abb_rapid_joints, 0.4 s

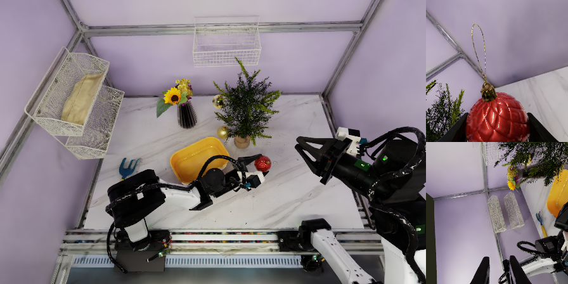R joints 6 41 84 -57 -37 87, 149 -184 452, 70 69 -21, -22 -7 -97, 20. L joints -65 101 42 65 -2 38, 210 -130 226, 45 -89 10, -68 -41 -61, 56. Camera -128 16 908, 53 2 -85, 0 -100 -3
T_ROB_R: MoveAbsJ [6.1,41.2,84.1,-57.1,-36.7,87.0], vmax, fine, tool0;
T_ROB_R: g_MoveTo 19.7;
T_ROB_L: MoveAbsJ [-64.8,100.6,41.5,64.7,-1.7,38.2], vmax, fine, tool0;
T_ROB_L: g_MoveTo 56.0;

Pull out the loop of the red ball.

T_ROB_R: MoveAbsJ [4.4,40.0,85.5,-60.5,-30.0,85.3], vmax, fine, tool0;
T_ROB_R: g_MoveTo 19.9;
T_ROB_L: MoveAbsJ [-75.1,118.0,67.1,48.5,-42.5,5.7], vmax, fine, tool0;
T_ROB_L: g_MoveTo 51.7;
